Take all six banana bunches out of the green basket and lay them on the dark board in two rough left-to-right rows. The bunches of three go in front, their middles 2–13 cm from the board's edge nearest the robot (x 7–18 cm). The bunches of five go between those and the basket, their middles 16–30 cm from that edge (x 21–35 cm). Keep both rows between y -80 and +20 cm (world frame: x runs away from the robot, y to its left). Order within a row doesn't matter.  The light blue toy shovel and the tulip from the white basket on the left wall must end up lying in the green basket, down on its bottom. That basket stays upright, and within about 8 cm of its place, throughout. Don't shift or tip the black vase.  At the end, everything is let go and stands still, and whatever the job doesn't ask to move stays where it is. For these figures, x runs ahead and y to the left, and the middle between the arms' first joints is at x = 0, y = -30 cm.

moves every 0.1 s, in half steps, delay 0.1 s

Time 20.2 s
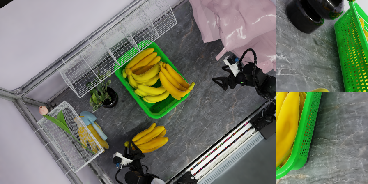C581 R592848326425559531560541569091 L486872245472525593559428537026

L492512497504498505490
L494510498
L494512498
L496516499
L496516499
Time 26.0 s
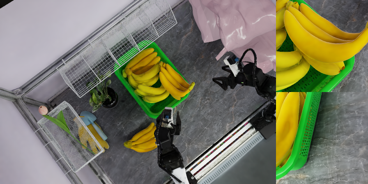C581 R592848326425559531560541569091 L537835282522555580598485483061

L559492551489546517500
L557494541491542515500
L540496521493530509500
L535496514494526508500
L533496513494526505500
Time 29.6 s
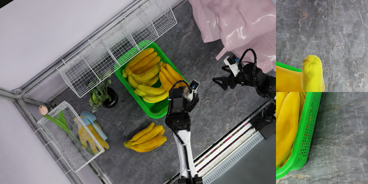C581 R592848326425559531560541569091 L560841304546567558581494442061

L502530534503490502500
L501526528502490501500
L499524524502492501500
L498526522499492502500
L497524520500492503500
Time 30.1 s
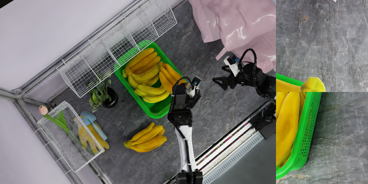C581 R592848326425559531560541569091 L562845309545567559582495443061

L497522520500492503500
L495518519502492501500
L497518518502492501500
L497518518502492501500
L496516515499492502500
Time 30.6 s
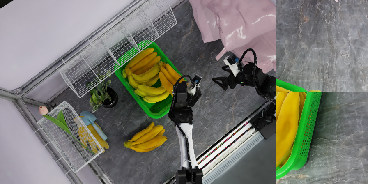C581 R592848326425559531560541569091 L563847311545567559582495443061

L494516511499492502500
L491514508499492502500
L491508508502492501500
L491508508502492501500
L491508508502492501500
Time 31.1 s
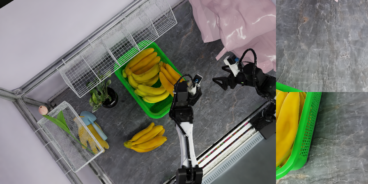C581 R592848326425559531560541569091 L563848312545567559582495443061

L492508504499494502500
L495506504
L496504502
hold
hold
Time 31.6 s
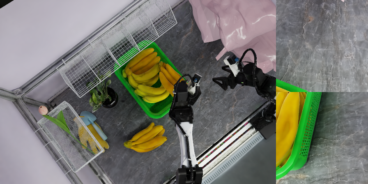C581 R592848326425559531560541569091 L562849312543567560584496445061

hold
hold
hold
hold
hold
L500498500500500500460
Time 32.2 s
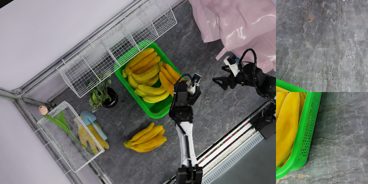C581 R592848326425559531560541569091 L562849312543568560584496446061

L500498500500500500460
L500498500500500500460
L500498500500500500477
L500498500500500500484
L500498500500500500486
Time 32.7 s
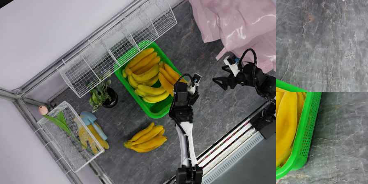C581 R592848326425559531560541569091 L563849312543568560584496445015

L500498500500500500486
L500498500500500500486
L501480498
L504460498
L509432489500494503490
L513408480502488504490
L517416468498484506490
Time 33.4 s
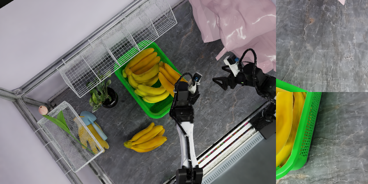C581 R592848326425559531560541569091 L563844313541569560585496447015

L515420458499482507490
L504432465504484505490
L497446475505488504490
L493458487506492502490
L495464491507496501490
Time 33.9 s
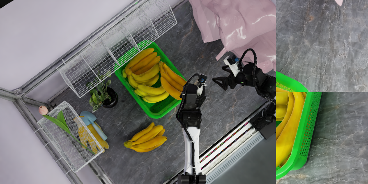C581 R592848326425559531560541569091 L565838308535572560588496453015

L498462493510498500490
L499460494510498500490
L499462494510498500490
L500470497507500501490
L500482500
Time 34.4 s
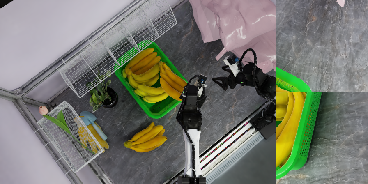C581 R592848326425559531560541569091 L565834307534570562589498455015

L502494501
L501506498
L501508498
L501506498
L501506498
L500506500
L500506500
L502506501
L502504501
L502506501
L502504501
L500504500
L500504500
L500504500
L502504501
L500504500
L504502478496494502490
L506500456492486501490
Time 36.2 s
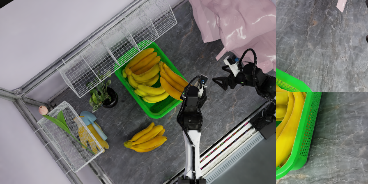C581 R592848326425559531560541569091 L565833307534570563589498455015

L508496428488476503490
L504482410488468503490
L498476405488464503490
L494482407486460505490
L491498407484456505490
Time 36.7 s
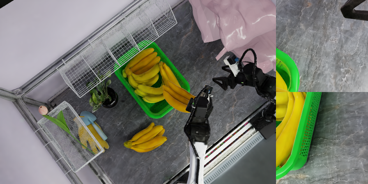C581 R592848326425559531560541569091 L570831292525575561594497465015

L488510405481454505490
L485514402481452505490
L481512404482450507490
L478514404487450507490
L476520403488448509490
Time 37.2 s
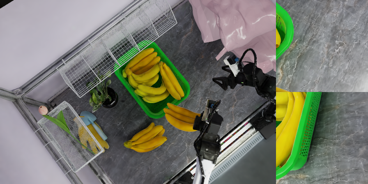C581 R592848326425559531560541569091 L573831274511581558599498485014

L472528405490446510490
L471530407494442511490
L463538413499440512490
L459546415503438515490
L451556432512438517490
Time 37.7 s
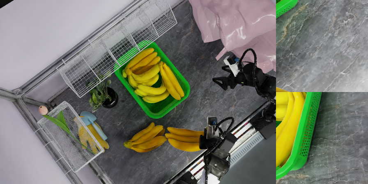C581 R592848326425559531560541569091 L574837255494584554600502508014

L447564444520438520490
L442570460530440520490
L442568473537444521490
L447562484543448520490
L451558492547450518490
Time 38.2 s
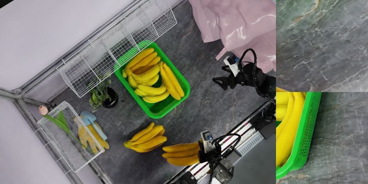C581 R592848326425559531560541569091 L569854244469577556593512534014

L458550498543458516490
L463548499537464514490
L471524505530474510490
L475518506525480510490
L476518504520484510490
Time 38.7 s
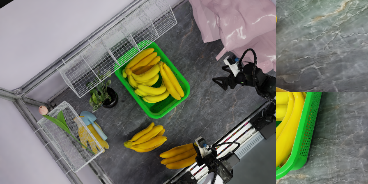C581 R592848326425559531560541569091 L566865243456566561585509551014

L477516500515488514490
L476516499510492513490
L477514500510494513490
L476510499509494515490
L476510499506494515490
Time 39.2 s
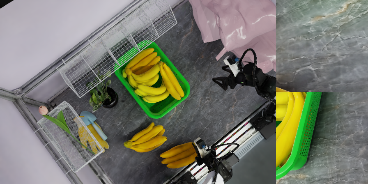C581 R592848326425559531560541569091 L566870243455564562583506555014

L478508498506496515490
L477506497506496515490
L477508497505496516490
L477510497505496516490
L477512497503498515490
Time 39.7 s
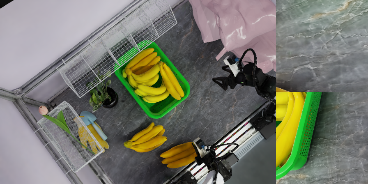C581 R592848326425559531560541569091 L566872244454563563583505556014

L476512499503498515490
L476506499505498514490
L476502499503498515490
L475502496503498515490
L476502494503498515490
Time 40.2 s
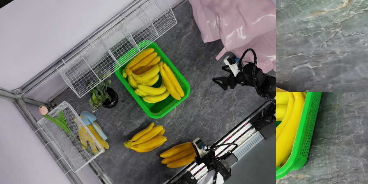C581 R592848326425559531560541569091 L566874244454563563583505555014

L476502494503498515490
L475502496501496516490
L478500496500496513490
L481500495500498513490
L484498495500498510490
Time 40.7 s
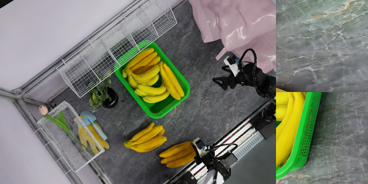C581 R592848326425559531560541569091 L565874244452560564583506556014

L486498495499498507490
L491496498
L496496499
hold
hold
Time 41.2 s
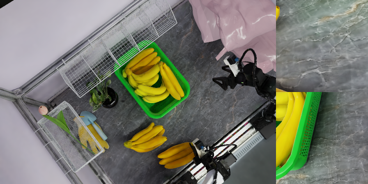C581 R592848326425559531560541569091 L563874243450559563582509556014

hold
hold
hold
L502500501500500500540
L502498501500500500540
L502500501500500500536
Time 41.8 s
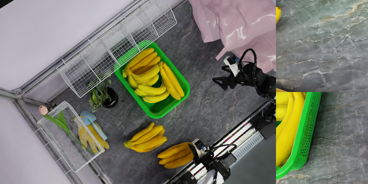C581 R592848326425559531560541569091 L563874243449558563582510556052

L504500501501500498508
L504500501
hold
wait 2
L515486487
L528474471
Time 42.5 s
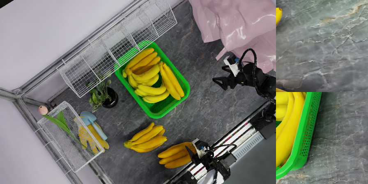C581 R592848326425559531560541569091 L563873243449558563582510557059

L528454466491502495500
L513444467482500494500
L479456494469500491500
L458470518461502488500
L450486542457504487500
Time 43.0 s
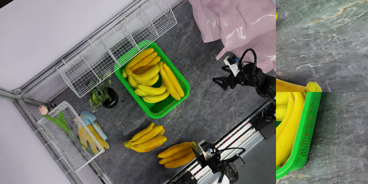C581 R592848326425559531560541569091 L565863243452564559581507558059

L470492558461512482500
L493494571469518478500
L504494576476518476500
L509496583478516476500
L510496586482512474500
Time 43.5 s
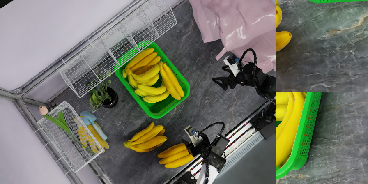C581 R592848326425559531560541569091 L556860255456578544579511560059

L508494587486508472500
L508490587490506470500
L508490587492504471500
L507490586492502471500
L504492584492502471500
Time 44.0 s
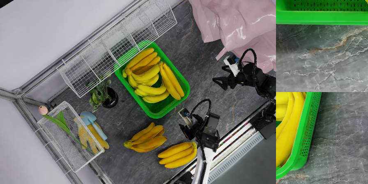C581 R592848326425559531560541569091 L553857273465586537578505563059

L502494580489502471500
L501494577489504471500
L501496574489504471500
L501500564490506474500
L503504555490508477500
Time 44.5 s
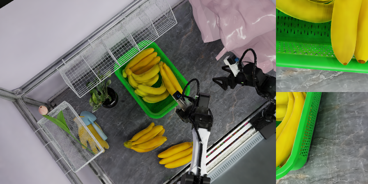C581 R592848326425559531560541569091 L549855290475592532574497567059

L508506532491510483500
L510508526492510484500
L509506525492510484500
L507504523495510486500
L506508522494510488500
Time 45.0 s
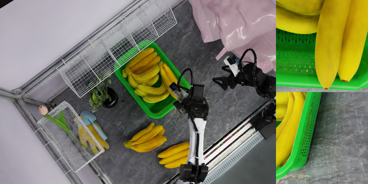C581 R592848326425559531560541569091 L548855297481594528575495566059

L508510519494510488500
L508506519497510490500
L507508518497510490500
L506508515497510490500
L508506516499510489500
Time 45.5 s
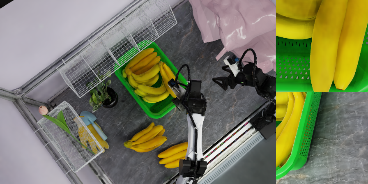C581 R592848326425559531560541569091 L548856299483595526576496565059

L507510518499512489500
L507512518497512490500
L505512519497516490500
L505516519497518490500
L507512513499516492500
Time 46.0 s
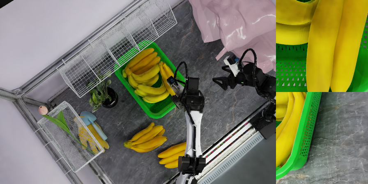C581 R592848326425559531560541569091 L547857302486596524579496562059

L509508512499512492500
L510504510502510491500
L510504510502508491500
L510506510502506491500
L510506510502506491500
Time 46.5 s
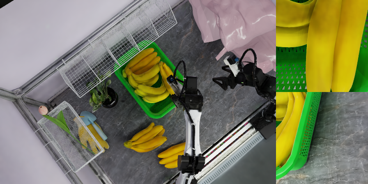C581 R592848326425559531560541569091 L547857302488596524580496559059

L508504509502504494500
L505504509
L504500508
L502500507
hold
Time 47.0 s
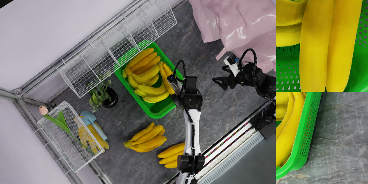C581 R592848326425559531560541569091 L548858303491597525581493558059

hold
hold
hold
hold
L496524505497500500524
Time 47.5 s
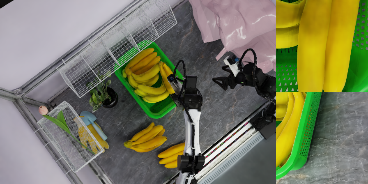C581 R592848326425559531560541569091 L548858303491596525581492558059

L493546512496500499524
L491564515494500498513
L491572515494502498500
L494548511
L497534513
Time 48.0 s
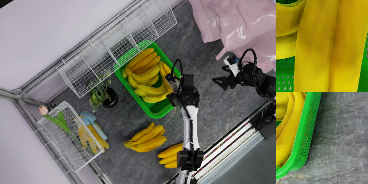C581 R592848326425559531560541569091 L546869305491597521581494558083

L497528513
L498524509
L498530503
L499528504
L499522502
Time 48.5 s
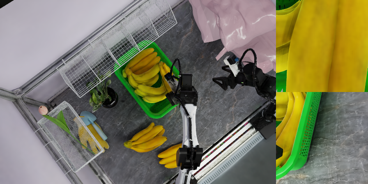C581 R592848326425559531560541569091 L546872307492597523582493557083

L498522503
L497522500
L497518500
L498520499
L498520499
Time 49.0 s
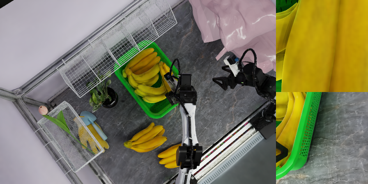C581 R592848326425559531560541569091 L546875308492597524582493557083

L498524499
L497526500
L498520499
L498514499
L500508497
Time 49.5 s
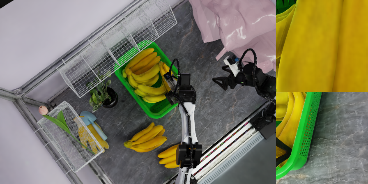C581 R592848326425559531560541569091 L546878309492597524582493557083

L501506496
L499508494
L499508494
L499506494
L501504496
hold
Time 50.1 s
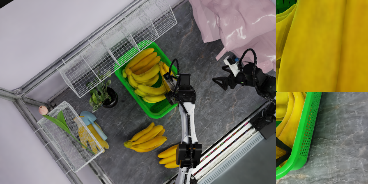C581 R592848326425559531560541569091 L545878309492597523582493557083

hold
hold
hold
hold
L504498501498500499460
L506498502498500499460
